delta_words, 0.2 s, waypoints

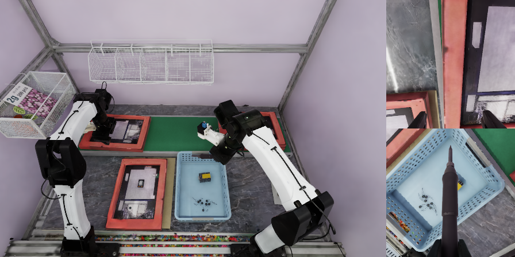R 93 626 376, -23 96 16, 65 3 76, 13. L -376 744 547, -9 99 8, 5 -7 100, 57. Camera 873, 1 78 63, 100 -1 0

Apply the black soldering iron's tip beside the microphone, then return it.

R right 120 up 10 away 10 tipaway 7 cw 10 tipleft 5 close 13 L down 1 tipnear 1 open 1
